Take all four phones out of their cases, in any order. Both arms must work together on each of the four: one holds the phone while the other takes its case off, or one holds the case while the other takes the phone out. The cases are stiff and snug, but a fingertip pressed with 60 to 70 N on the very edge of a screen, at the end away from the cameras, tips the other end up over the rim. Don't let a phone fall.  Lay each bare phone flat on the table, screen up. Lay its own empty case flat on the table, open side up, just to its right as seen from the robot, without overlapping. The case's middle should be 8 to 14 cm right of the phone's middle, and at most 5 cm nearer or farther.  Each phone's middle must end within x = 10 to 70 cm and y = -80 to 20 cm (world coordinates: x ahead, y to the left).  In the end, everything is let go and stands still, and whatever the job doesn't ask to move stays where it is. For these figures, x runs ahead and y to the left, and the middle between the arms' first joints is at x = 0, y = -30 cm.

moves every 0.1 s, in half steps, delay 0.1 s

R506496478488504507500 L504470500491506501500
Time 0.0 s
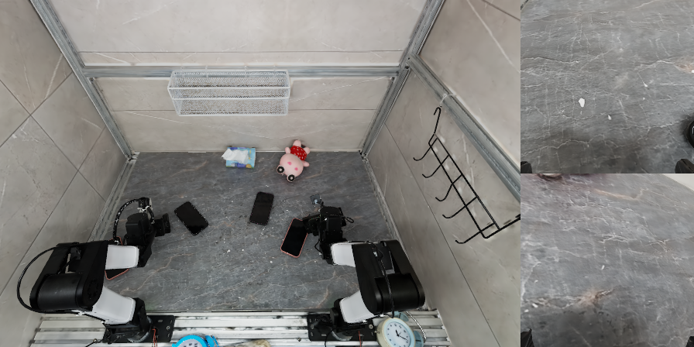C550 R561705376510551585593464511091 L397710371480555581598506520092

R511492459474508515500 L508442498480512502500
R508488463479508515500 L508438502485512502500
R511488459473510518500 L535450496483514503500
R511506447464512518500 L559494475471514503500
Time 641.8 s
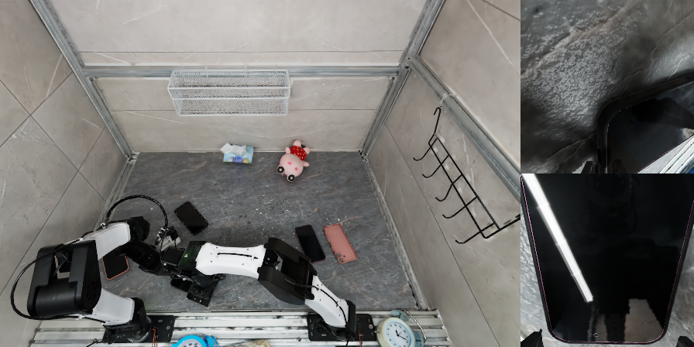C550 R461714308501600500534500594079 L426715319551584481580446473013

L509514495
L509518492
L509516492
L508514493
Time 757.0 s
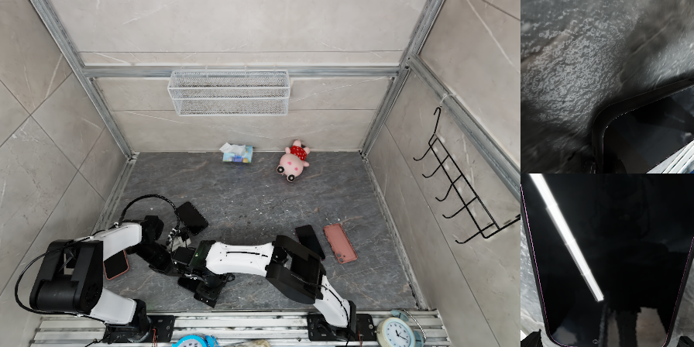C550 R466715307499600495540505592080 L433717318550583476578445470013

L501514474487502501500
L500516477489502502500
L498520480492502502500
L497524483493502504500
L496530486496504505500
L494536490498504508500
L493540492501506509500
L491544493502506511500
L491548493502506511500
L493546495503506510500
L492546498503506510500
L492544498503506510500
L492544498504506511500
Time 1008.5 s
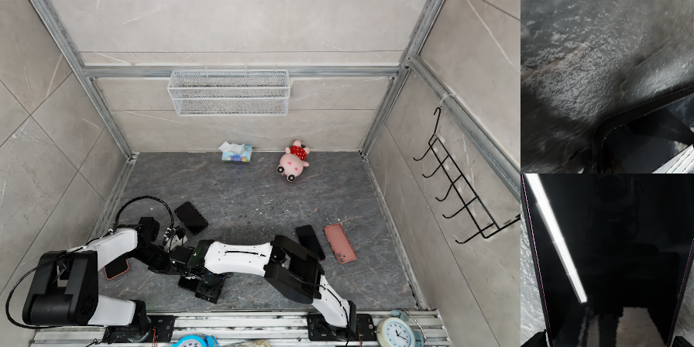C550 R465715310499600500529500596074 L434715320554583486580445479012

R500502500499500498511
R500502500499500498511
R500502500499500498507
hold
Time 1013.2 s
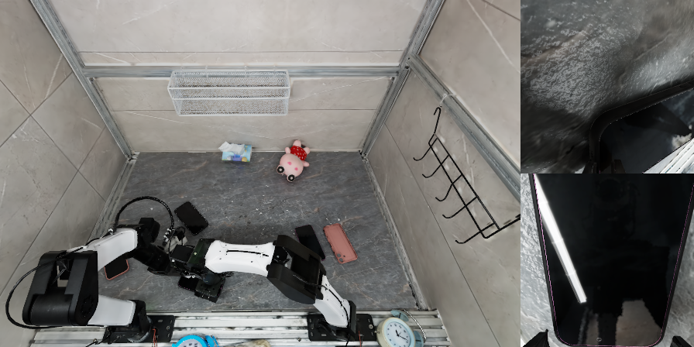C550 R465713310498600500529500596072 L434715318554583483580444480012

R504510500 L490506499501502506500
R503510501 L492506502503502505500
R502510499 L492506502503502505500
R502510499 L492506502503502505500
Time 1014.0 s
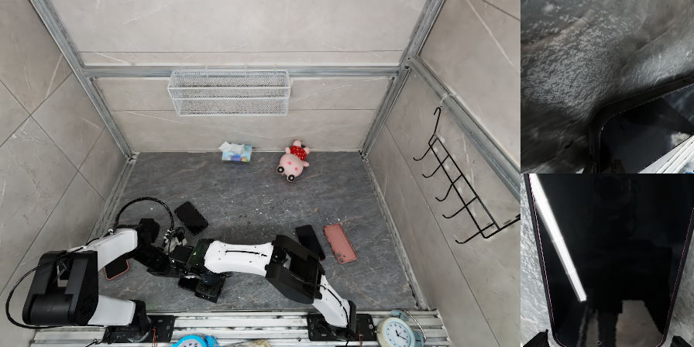C550 R465714310500600500529500596072 L433715318552583482581445480012

L496502505
L498500504
hold
hold
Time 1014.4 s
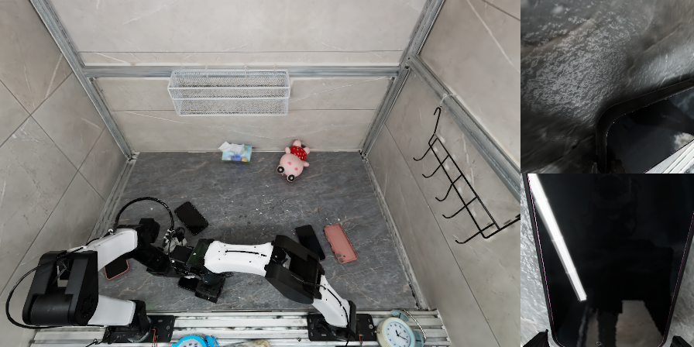C550 R465714310500600500529500596072 L433716318551584483582446479012

hold
L502500499
L503502498497502499500
L502504496
L503506494495502499500
L504508491493502500500
L505508488493502500500
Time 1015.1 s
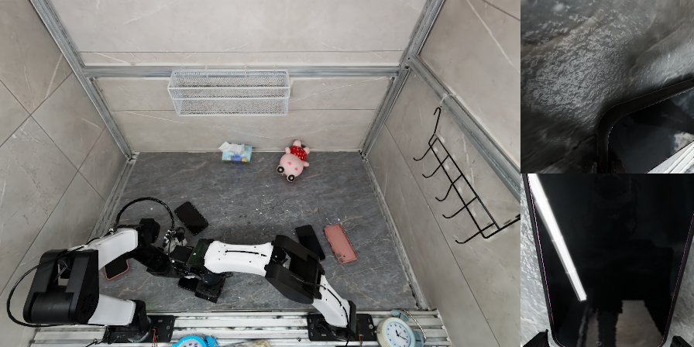C550 R465714310500600500529500596072 L433716317551584481581446480012

L505510481490504499500
L506512471488504500500
L505516474490504499500
L505518476491504501500
L504524479494504501500
L503528482495506503500
L502534483498506504500
L501538486499506505500
L499544487501508506500
L498546489502508508500
L500544493502508508500
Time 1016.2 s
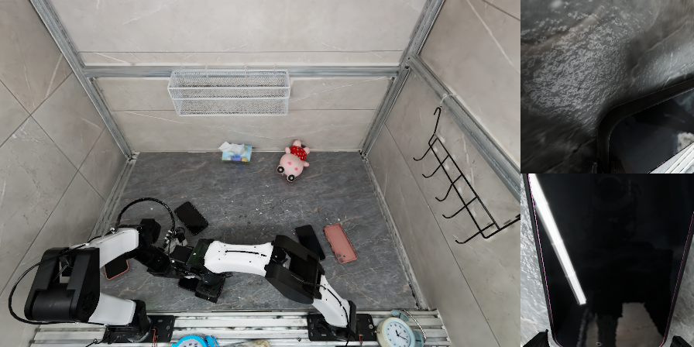C550 R466714310500600500529500596072 L433717317551584481581445479012

L500542496504508507500
L500542496504508507500
L500540496504506507500
L500540496504506507500
L500540496504506507500
L500540496504506507500
L500540496504506507500
R500504500 L500540496504506507500
R500508500 L500540496504506507500
R500510500 L500540496504506507500
R500512500 L500542496504506507500
R504514500 L499542494504506507500
R508518498498500497500 L499540494504506507500
R508520498 L498540497504506507500
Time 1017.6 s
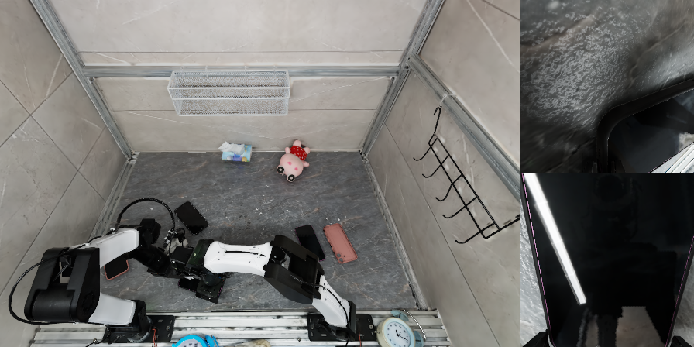C550 R466715310501600499529500596072 L433717317551584481581445479012

R510524497499500494500 L498540497502506508500
R510522497 L497540495502506508500
R510522497 L499540494502506508500
R510522497 L499542494502506508500
R508522498 L497540495502506508500
R508522498 L497540495502506508500
R511522498 L497540495502506508500
R511522498 L499540494502506508500
R511522498 L497540495502506508500
R510522497 L497540495502506508500
R510522497 L497540495502506508500
R510522497 L499542494502506508500
R511522498 L499542494502506508500
R511522498 L497540495502506508500
R511522498 L498540497502506508500
R510522497 L497540495502506508500
R510522497 L499542494502506508500
R510522497 L499542494502506508500
R511522498 L497540495502506508500
R511522498 L497540495502506508500
R511522498 L497540495502506508500
R510522497 L497540495502506508500
R510522497 L497540495502506508500
R510522497 L497540495502506508500
R511522498 L496544493503506510500
R511522498 L496546493503508510500
R511522498 L497546495503508510500
R510522497 L495548496504508511500
R510522497 L495548496504508511500
R510522497 L497548495503508510500
R511522498 L497548495503508510500
R511522498 L497548495503508510500
R511522498 L497548495503508510500
R510522497 L497548495503508510500
R510522497 L497548495503508510500
R510522497 L497548495503508510500
R511522498 L497548495503508510495
R511522498 L497548495503508510495
R511522498 L491548489503508512495
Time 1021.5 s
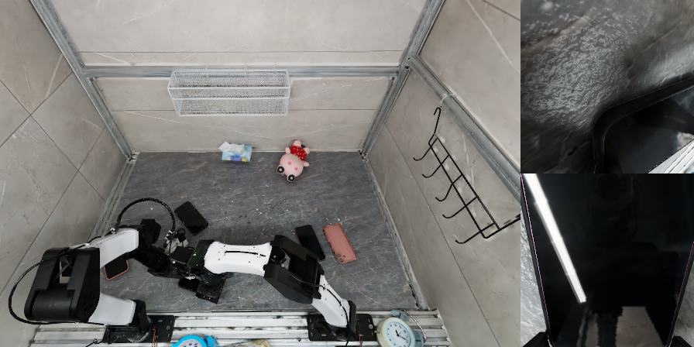C550 R466715310501600499529500596072 L434717317552583481580444478009

R510522497 L490548487501508513495
R510522497 L491544496504508511495
R510522497 L493544495504508511504
R511522498 L493544495504506511500
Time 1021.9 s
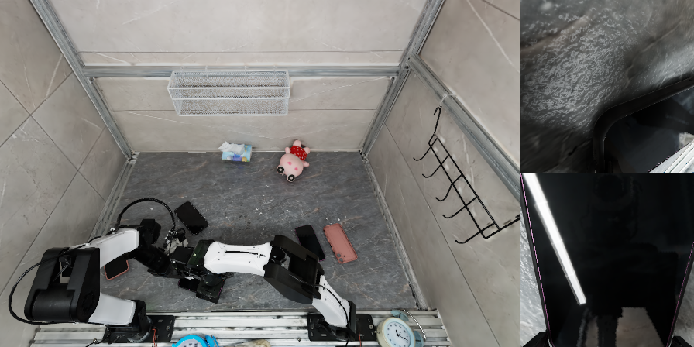C550 R466715310501600499529500596072 L434717317552583481580445478008

R511522498 L493542495504506511500
R511522498 L493544495504506511500
R510522497 L493544495504506511500
R510522497 L493544495503506512500
R510522497 L493544495504506511500
R511522498 L493544495504506511500
R511522498 L493544495504506511490
R510522497 L493544495503506512493
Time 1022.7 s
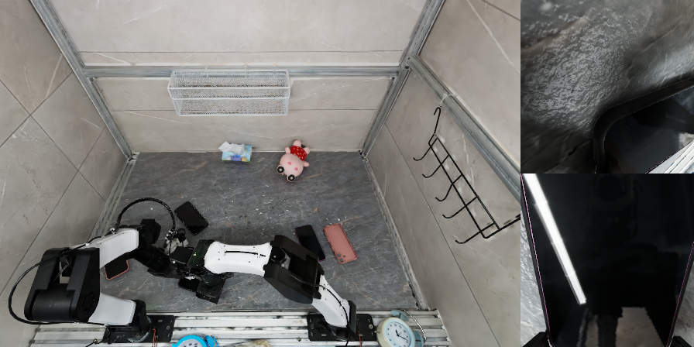C550 R466715310501600499529500596072 L434717317552583481580445478008

R510522497 L493544495503506512493
R510522497 L493544495503506512494
R511522498 L493542495504506511494
R511522498 L490548487500506512495
R511522498 L493542495504506511495
R510522497 L493542495502506511495
R510522497 L493542495502506511495
R510522497 L493542495502506511495
R511522498 L493542492502506511495
R511522498 L493544492502506511495
R511522498 L493542492502506511496
R518534494497500490500 L493542495502506511496
R524552493496500486500 L493542495502506511496
R532568491494500482500 L493542492502506511496
R538584489494500478500 L493544492502506511496
R540588488494500478500 L493542492502506511496
R543600486493500476500 L493542495502506511496
R546606487492500475500 L494542494502506511496
R549614485492500475500 L493542492502506511496
R549616485492500475500 L493544492502506511496
R553622483493500472500 L493542492502506511497
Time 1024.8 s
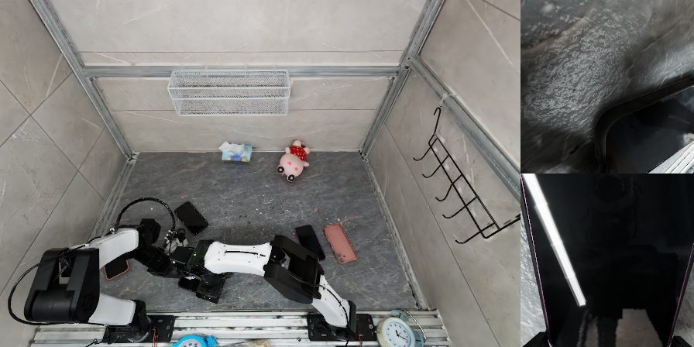C550 R466715310501600499529500596072 L433717318552584481580445477005

R555624484492500470500 L494542494502506511497
R557624483491500468500 L494542494502506511497
R562628483491500468500 L494542494502506511497
R562630483491500468500 L494542494502504511497
R562628483491500468500 L493542492502504511497
R562628483491500468500 L494542494502506511497
R561628481491500468500 L494542494502506511497
R561628481491500468500 L494542494502506511497
R561626481491500468500 L493544492502504511497
R562626483491500468500 L493544492502504511497
R562626483491500468500 L494542494502506511497
R562626483491500468500 L494542494502506511498
R561624481491500468500 L494542494502506511498
R561624481491500468500 L493544492502504511498
R561624481491500468500 L493544492502504511498
R560622484491500468495 L494544494502506511498
R560622484491500468495 L494542494502506511498
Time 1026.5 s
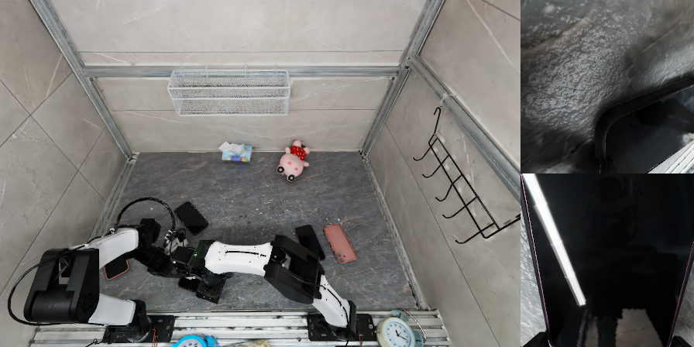C550 R466715310500600499529500596072 L433716318551584481581445477004

R560622484491500468495 L494544494502504511498
R570634480489500462494 L493540492502504511498
R567630479490500464495 L492546486499506510498
R562616483491500468495 L493540492502506511498
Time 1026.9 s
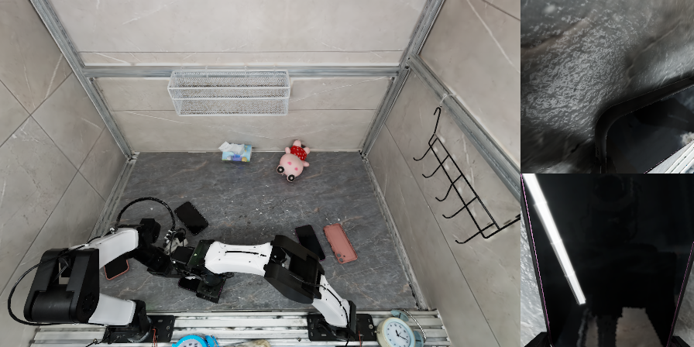C550 R466715310500600499529501596070 L433716318551584481581445477003

R562624483491500468507 L493542492501506509498
R562624483491500468500 L493540492502506511498
R562624483491500468500 L493540492502506511499
R562624483491500468500 L493540492502506511499
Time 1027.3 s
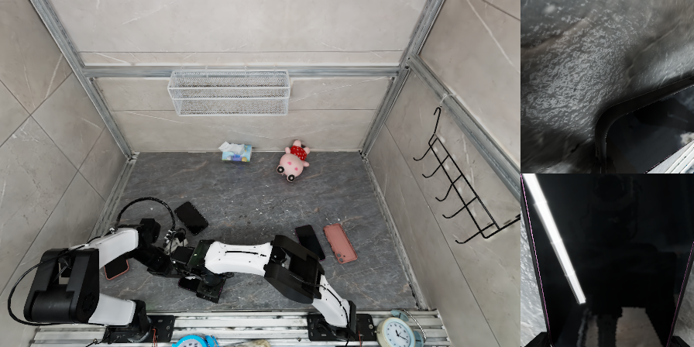C550 R466715310500600499529501596070 L433716318551584481581445477003

R562624483491500468500 L493542492501506509498
R562624480491500468500 L493542492501506509499
R562624480491500468500 L493540492502506511499
R561624481491500468500 L493542492502506511499
R562624483491500468500 L493542492502506511499
R562624483491500468500 L493540492502506511498
R562624483491500468500 L493540492502506511499
R562624483491500468500 L493540492502506511499
R561624481491500468500 L493542492501506509499
R561624481491500468500 L493542492501506509499
R561624481491500468500 L493540492502506511499
R562624483491500468500 L493542492502506511499
R500500500500500500500 L493542492502506511499
L493542492501504509499
R506512499 L493540492502506511499
R508514498 L493540492502506511499
R508514498 L493542492502506511499
R508514498 L493542492501506509499
R506514499 L493540492501504509499
R506514499 L493542492501506509499
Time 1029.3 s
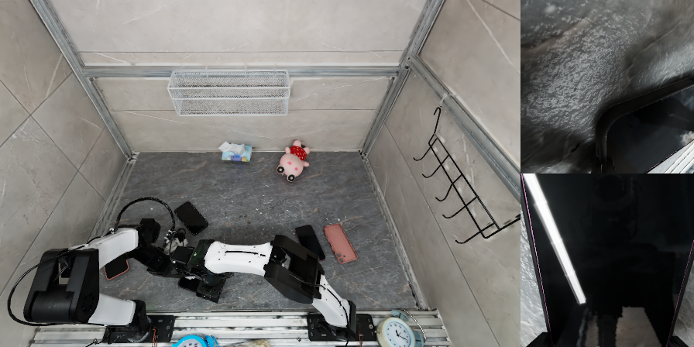C550 R466715310501600499529501596068 L433716318551584481581446477002

R506514499500500496507 L493542492502506511499
R506514499 L493542492502506511499
R504514500 L493542492502506511499
R504516500498500497507 L493540492501504509500
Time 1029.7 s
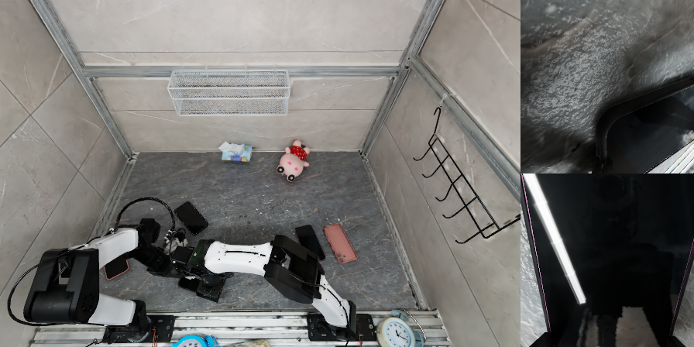C550 R466715310501600499529501596065 L433716318551584482581446477002

R504514500 L493540492501504509500
R504516500 L493542492501506509500
R505516497498500497507 L493542492501506509500
R503514498 L493542492501506509500
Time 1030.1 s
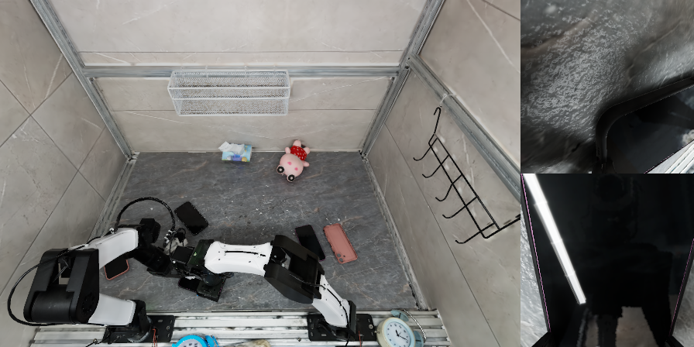C550 R466715310501600499529501596063 L433716318551584482581446477002

R505516497 L493542492501506509500
R505516497 L493542492501506509500
R505516497 L492542491502506511500
R505506497 L493528492500502504500
R505500497 L494514497502500499500
R502496496 L493510495
